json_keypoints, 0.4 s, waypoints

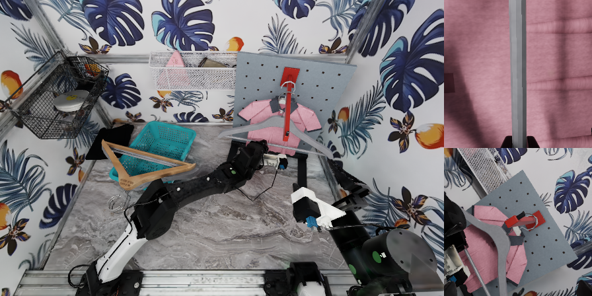R 165 -262 423, 97 25 2, 12 -55 83, 93. L 451 -227 199, 85 -48 -21, -21 5 -98, 9. Camera -55 -61 798, 63 0 -78, 0 -100 0
{"right": {"points": [48.4, -292.1, 420.5, 157.8, -231.6, 376.2, 171.5, -293.3, 469.9]}, "left": {"points": [348.4, -169.2, 223.7, 447.7, -225.8, 184.3, 453.8, -227.4, 212.8]}}

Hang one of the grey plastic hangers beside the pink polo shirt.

{"right": {"points": [48.5, -292.1, 420.6, 157.9, -231.6, 376.3, 171.5, -293.3, 470.0]}, "left": {"points": [356.3, -168.3, 222.3, 457.0, -224.5, 187.5, 460.9, -225.9, 207.1]}}
